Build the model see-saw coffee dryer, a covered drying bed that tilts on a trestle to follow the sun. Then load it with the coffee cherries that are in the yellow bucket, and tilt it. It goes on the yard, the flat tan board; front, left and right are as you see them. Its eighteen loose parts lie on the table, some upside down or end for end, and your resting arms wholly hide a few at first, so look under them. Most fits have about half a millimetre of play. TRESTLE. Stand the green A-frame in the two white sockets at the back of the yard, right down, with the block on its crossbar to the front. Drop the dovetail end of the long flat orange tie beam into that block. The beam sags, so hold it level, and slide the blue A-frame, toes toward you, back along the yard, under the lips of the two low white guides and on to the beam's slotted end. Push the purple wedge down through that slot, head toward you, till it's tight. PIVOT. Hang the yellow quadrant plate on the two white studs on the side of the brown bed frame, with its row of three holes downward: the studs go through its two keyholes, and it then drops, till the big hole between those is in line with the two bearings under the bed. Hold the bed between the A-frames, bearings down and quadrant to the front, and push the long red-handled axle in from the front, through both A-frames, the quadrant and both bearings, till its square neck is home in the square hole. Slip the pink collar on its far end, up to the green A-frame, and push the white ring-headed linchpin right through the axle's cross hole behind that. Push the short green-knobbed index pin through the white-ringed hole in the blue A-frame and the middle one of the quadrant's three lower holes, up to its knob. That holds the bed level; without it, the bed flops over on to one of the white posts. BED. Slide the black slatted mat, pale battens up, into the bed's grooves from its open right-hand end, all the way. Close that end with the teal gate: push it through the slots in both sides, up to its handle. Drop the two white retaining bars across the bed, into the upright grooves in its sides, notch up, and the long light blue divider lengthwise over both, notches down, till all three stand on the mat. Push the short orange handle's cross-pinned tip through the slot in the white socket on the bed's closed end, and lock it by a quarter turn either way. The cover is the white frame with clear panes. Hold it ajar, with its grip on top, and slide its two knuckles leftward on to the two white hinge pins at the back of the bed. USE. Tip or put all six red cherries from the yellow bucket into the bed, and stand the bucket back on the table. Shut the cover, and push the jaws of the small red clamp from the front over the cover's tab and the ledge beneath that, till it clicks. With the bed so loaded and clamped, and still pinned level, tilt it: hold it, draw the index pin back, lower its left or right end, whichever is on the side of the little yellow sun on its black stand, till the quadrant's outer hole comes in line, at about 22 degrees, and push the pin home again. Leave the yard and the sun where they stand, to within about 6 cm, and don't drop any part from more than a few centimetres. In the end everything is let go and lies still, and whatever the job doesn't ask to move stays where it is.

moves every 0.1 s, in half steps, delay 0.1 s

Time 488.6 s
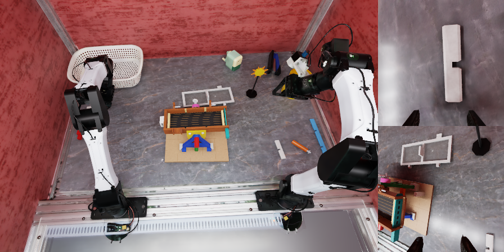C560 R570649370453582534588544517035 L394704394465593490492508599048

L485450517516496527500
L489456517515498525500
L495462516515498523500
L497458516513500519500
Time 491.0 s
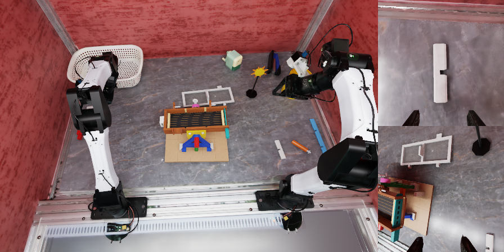C560 R570649370453582534588544517035 L391697398450587497490498599048

L502510498
L502510498
L502508498
L500504498
hold
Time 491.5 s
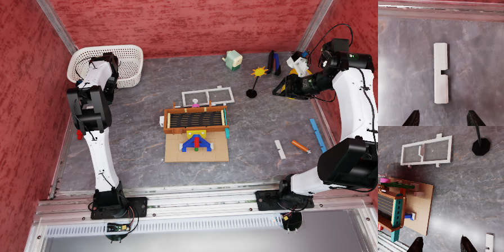C560 R570649370453582534588544517035 L391698397450587496490499599048

hold
L494516498500498498500
L488528495500494498500
L488532495500494498500
L486538495
L484534497
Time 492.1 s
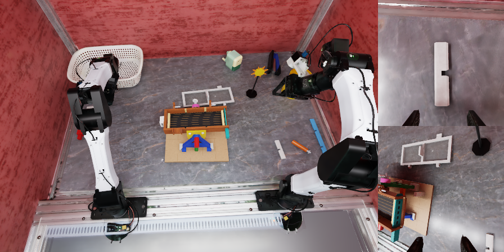C560 R570649370453582534588544517035 L391701397450587495489500599048

L484528499
L486526501
L488524501
L492522502
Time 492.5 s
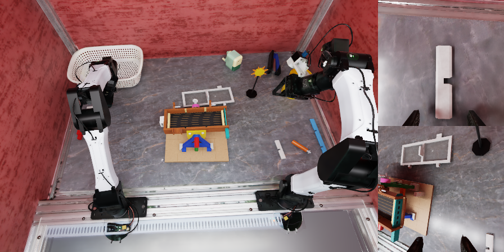C560 R570649370453582534588544517035 L389704396450587494487499599048

L492520502
L492518500
L494516500
L494514500
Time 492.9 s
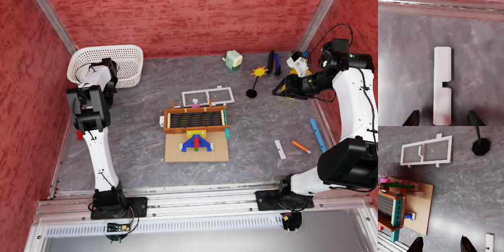C560 R570649370453582534588544517035 L388705397450587495487499599048

L498512500
L500510500
L500508500
L498508500
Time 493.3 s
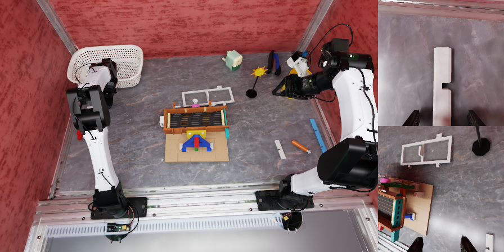C560 R570649370453582534588544517035 L388706397450587495487499599048

L498508500
L500508500
L498506498500502498460
L498506498500500498460
L498504498500500500471
L500502500502500498483
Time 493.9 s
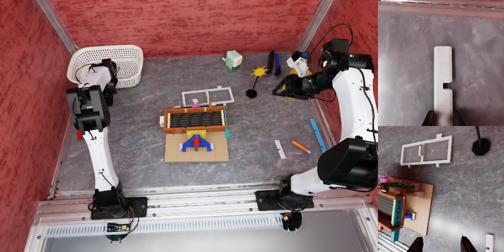C560 R570649370453582534588544517035 L388707397450587494488499599018

L500502500502500498483
L500502500502500498483
hold
hold
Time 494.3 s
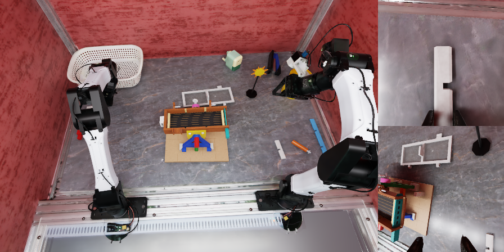C560 R570649370453582534588544517035 L388707397450587495488499599018

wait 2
R490484505 L500492500
R479468513502500500500 L502482500500500498490
R452456531504502500500 L502468502
R429460546502504502500 L502452502
R404464560504512506500 L506430496500506500490
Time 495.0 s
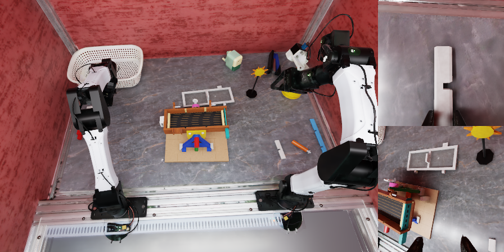C560 R567643372453580537588543520035 L388706397451587494488500599018

R391460574508520508500 L509412490496510502490
R381448575511528515500 L521390479494520502490
R377438579515536521500 L533360478496526502490
R376432569514542529500 L545340477502534500490
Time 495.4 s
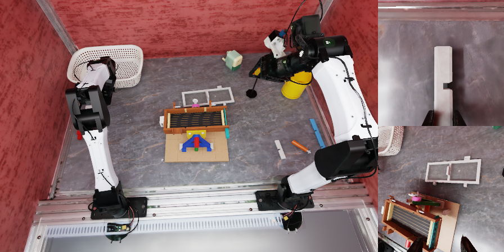C560 R545634380450576541586546520035 L389701395452587492493505600018

R372432561512546533500 L560338475502538498490
R373438547508546537500 L570352474504542496490
R376444537506546538500 L576370468502544494490
R388464527500540534500 L584382469505546490490
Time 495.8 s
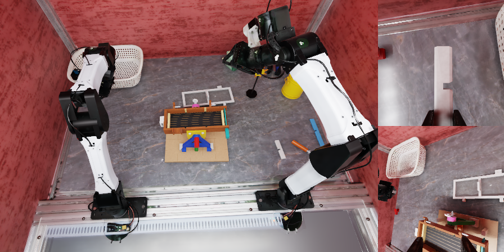C560 R522624383445567551581558511035 L397681393452588503511503599018

R399478522498538530500 L588386471507548488490
R414496523497532522500 L598390474513552485490
R425508522497526518500 L606394476517554483490
R444514531499520512500 L616398477521556479490
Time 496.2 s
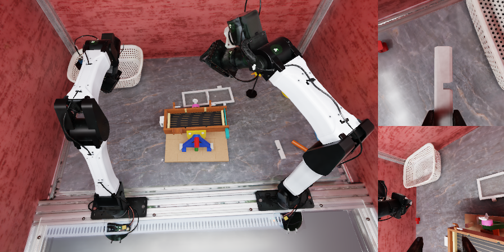C560 R505622382444562555574568499035 L410667390460590516534499594018

R456516535502516508500 L621400485523556475490
R474508535506512504500 L627406487528560472490
R484500529508510504500 L633408490530560470490
R491494523508508504500 L643408490534564466490
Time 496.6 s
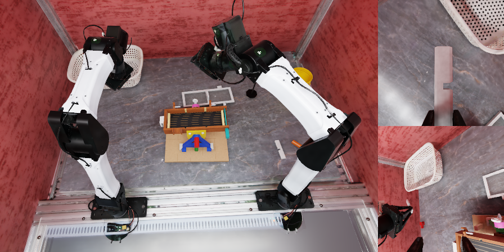C560 R499625384445562555572570493035 L428656387478592532558486580018

R493492520508506502500 L651404495538566464490
R493496518508506502500 L657406493540568460490
R493496518508504500500 L659404491543570458490
R493498516506504500500 L663404488543572454490
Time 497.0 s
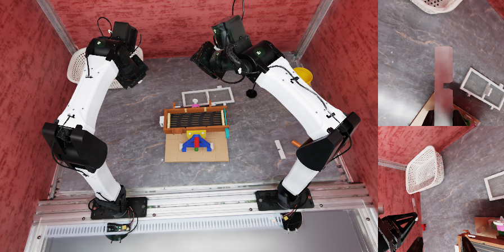C560 R498624385445560558570571493035 L450647385506589545576467556018

R495504510 L667400484545574453490
R498506506 L657402481545572455490
L648404477545570455490
L626412477540560460490
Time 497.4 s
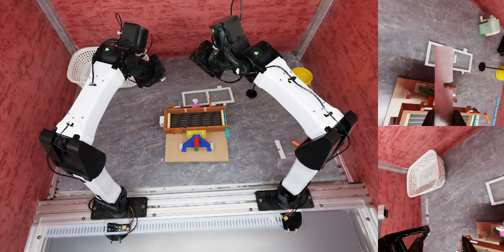C560 R498624386446559560570571494035 L472641382538579548581447524018

L608418476538554462490
L585428479534542468490
L567436482532534472490
L545436487529522478490
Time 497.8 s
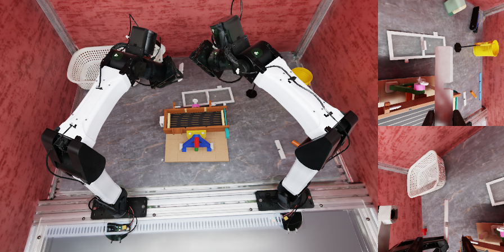C560 R498624387446559560570571494035 L486640380558570542576435502018

L531434490527516482490
L521430491525510485490
L517430491523508487490
L515434491521508489490
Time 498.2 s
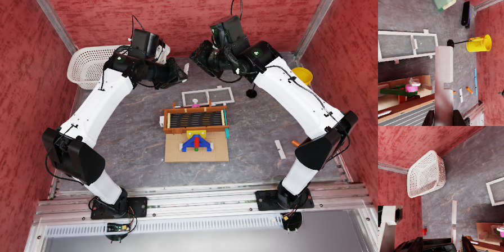C560 R498624387446559560570571494035 L489640379563566541573432497018

L513436491521508489490
L510440493519506489490
L508454496514504493490
L506474500508502496490
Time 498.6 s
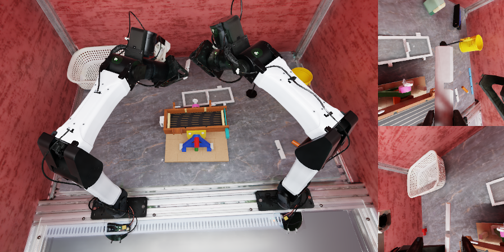C560 R498624387446559560570571494035 L490634378567561543571430490018

L504494504
L500504504
L498508504
L500508504
